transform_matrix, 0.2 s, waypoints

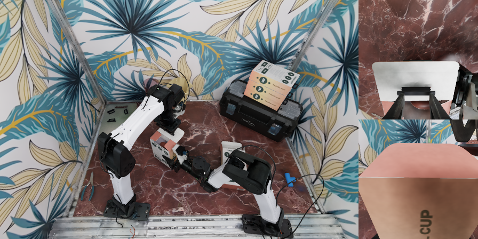R 251 149 113, 51 86 -3, 86 -51 -1, 56. L 307 147 218, 8 -4 -100, -52 -85 0, 32. Camera -135 55 883, 61 6 -79, 10 -100 0
right matrix: 0.019 0.858 0.512 0.251 0.019 -0.513 0.858 0.149 1.000 -0.007 -0.026 0.113; gripper: 0.056
left matrix: 0.849 -0.523 0.077 0.307 -0.521 -0.853 -0.044 0.147 0.088 -0.003 -0.996 0.218; gripper: 0.032

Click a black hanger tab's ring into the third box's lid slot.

right gripper: 0.054
left matrix: 0.852 -0.518 0.080 0.310 -0.516 -0.855 -0.041 0.147 0.089 -0.006 -0.996 0.200
